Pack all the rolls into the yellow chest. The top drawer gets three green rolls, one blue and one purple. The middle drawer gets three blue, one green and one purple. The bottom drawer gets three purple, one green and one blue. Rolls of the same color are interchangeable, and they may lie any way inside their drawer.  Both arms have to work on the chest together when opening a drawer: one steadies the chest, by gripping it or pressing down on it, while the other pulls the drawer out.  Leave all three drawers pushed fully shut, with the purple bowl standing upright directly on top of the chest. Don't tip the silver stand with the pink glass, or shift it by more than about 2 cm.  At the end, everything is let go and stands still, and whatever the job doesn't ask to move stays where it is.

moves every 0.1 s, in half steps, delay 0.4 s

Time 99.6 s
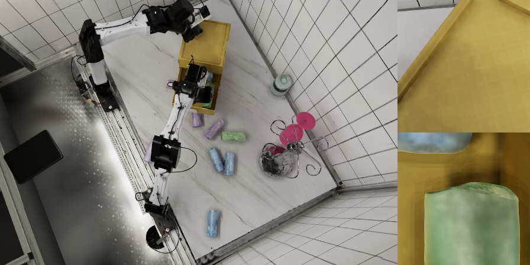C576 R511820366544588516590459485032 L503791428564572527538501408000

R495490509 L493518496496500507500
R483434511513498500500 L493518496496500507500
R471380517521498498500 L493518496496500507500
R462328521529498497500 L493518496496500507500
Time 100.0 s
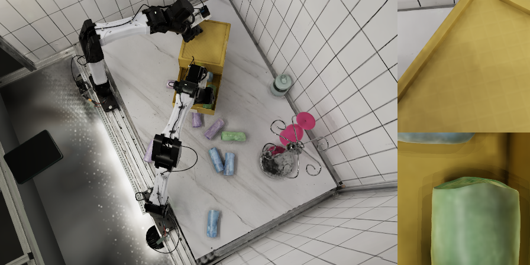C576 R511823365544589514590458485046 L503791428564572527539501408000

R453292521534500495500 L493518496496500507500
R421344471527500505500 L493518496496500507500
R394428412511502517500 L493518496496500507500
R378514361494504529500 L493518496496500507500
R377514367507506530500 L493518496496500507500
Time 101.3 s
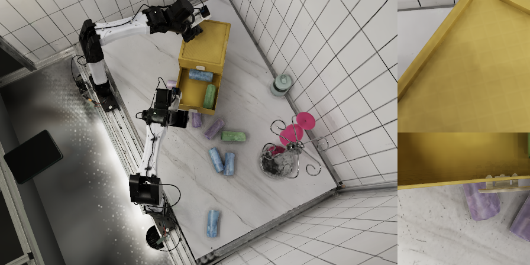C576 R476809335528593525595477478070 L503791428564572527539501408000

R394542387500516527500 L493518496496500507500
R407556401498518526500 L493518496498500508500
R443550440497518519500 L493518496496500507500
R472534476502516514500 L493518496496500507500
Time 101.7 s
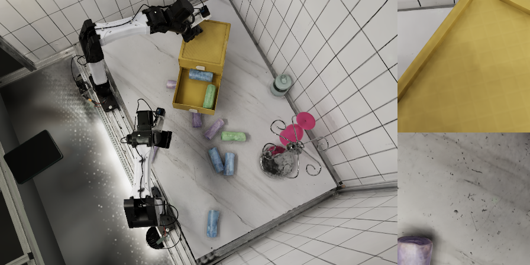C576 R460815319519595525596487476070 L503791428564572527539501408000

R488506501506512510500 L493518496496500507500
R494498499505508507500 L493518496496500507500
R497496492502504505500 L493518496496500507500
R498494486 L493518496496500507500
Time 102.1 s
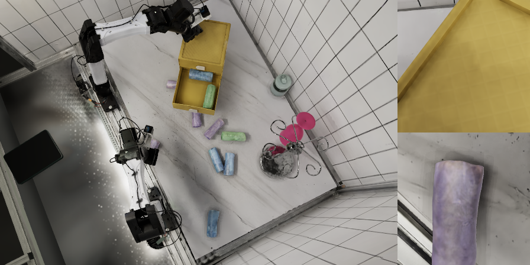C576 R446826305511597521596495472070 L503791428564572527539501408000

R499496484 L493518496496500507500
R500496482 L493518496496500507500
R501494485 L493518496496500507500
R502492487 L493518496496500507500
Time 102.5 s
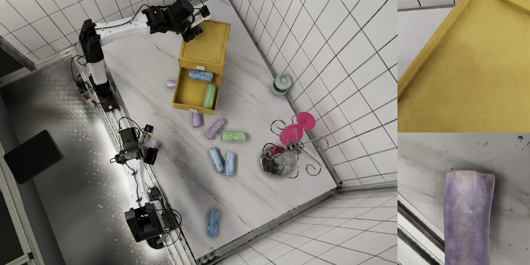C576 R445826307510597524595498470070 L503791428564572527539501408000

R502494492 L493518496498500508500
R501498494 L493518496496500507500
L493518496496500507500
L493518496496500507500
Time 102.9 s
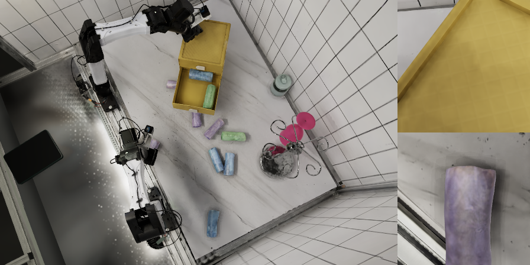C576 R445826306509597524595499469070 L503791428564572527539501408000

L493518496496500507500
L493518496498500508500
L493518496496500507500
R503528508 L493518496496500507500
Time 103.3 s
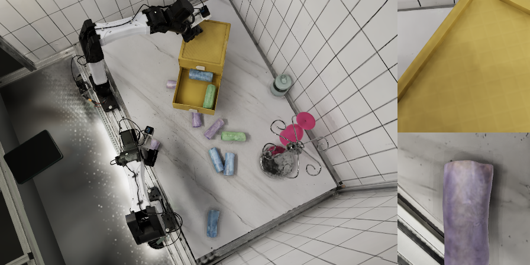C576 R445826305508597523595499469070 L503791428564572527539501408000

R506558514 L493518496496500507500
R505574521 L493518496496500507500
R504582531 L493518496498500508500
R501580543506498501500 L493518496498500508500
R500556540508498502500 L493518496496500507500
R496540538510496503500 L493518496496500507500
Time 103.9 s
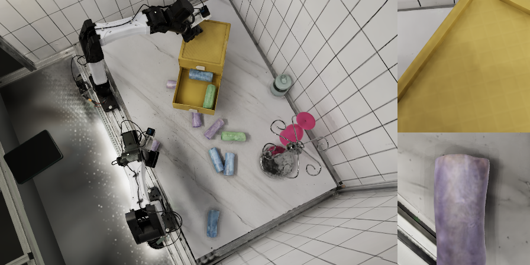C576 R446831304509597521595498468070 L503791428564572527539501408000

R495528536511496501500 L493518496496500507500
R497524528508496502460 L493518496496500507500
R500520518504496500460 L493518496496500507500
R500512513503496499463 L493518496496500507500
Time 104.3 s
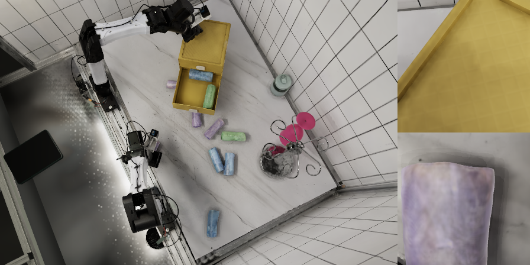C576 R447843306510598519594497467070 L503791428564572527539501408000

R499508511503496499482 L493518496496500507500
R500476509501496498486 L493518496496500507500
R501444507501496498486 L493518496496500507500
R500414509501496498486 L493518496496500507500
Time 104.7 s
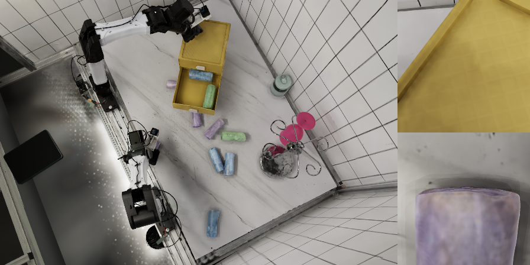C576 R447846309509597522594499467030 L503791428564572527539501408000

R498392513 L493518496496500507500
R500422509 L493518496496500507500
R504460497 L493518496496500507500
R505492489493498496490 L493518496496500507500
